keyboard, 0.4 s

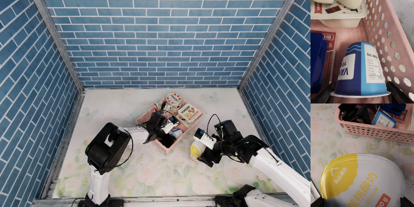R 234 731 324, -40 87 28, 57 0 82, 85. L 99 835 455, 65 71 26, 54 -19 -82, 79. Camera 874, 1 77 64, 100 -1 0

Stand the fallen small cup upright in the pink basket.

R> x13 L> x20
